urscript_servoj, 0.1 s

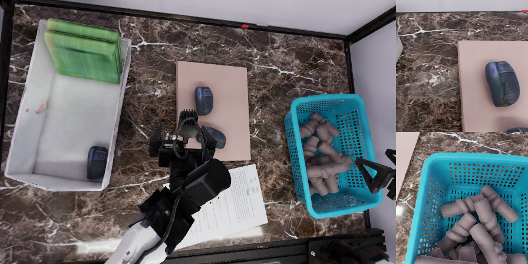R joints 15 63 67 -53 -2 2, 293 -336 246, 62 16 -76, 20 -98 -5, 96. L joints -50 99 65 -7 -37 -30, 371 116 150, 84 -7 -54, -6 -100 4, 96. Camera 289 202 702, 13 -22 -97, -2 -98 22
servoj([0.2534, 1.0944, 1.1612, -0.9258, -0.0262, 0.0309]) # right
rq_move(0) # right
servoj([-0.8812, 1.7262, 1.1356, -0.1147, -0.6502, -0.5289]) # left
rq_move(0) # left

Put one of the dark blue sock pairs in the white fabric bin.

servoj([0.2265, 1.1333, 1.2525, -1.0796, -0.0031, 0.0338]) # right
servoj([-0.9117, 1.8645, 1.3163, -0.2605, -0.6653, -0.6111]) # left
